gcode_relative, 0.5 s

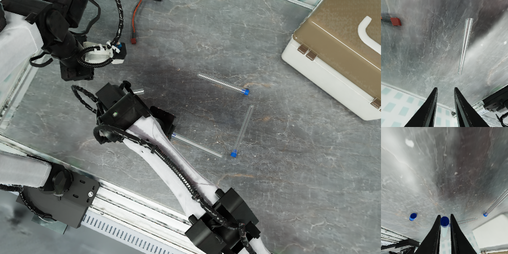R 225 89 57, 18 -24 -95, 98 -3 19, 14. L 288 337 99, -1 1 -100, -83 -56 1, 33. Camera 155 -5 751, 15 7 -99, 39 -92 0

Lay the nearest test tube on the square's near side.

T1 G91 G1 X0.3 Y-0.2 Z-0.5 A0.1 B-0.1 C-0.1 S0.0
T2 G91 G1 X0.0 Y0.0 Z0.0 A0.0 B0.0 C0.0 S33.5
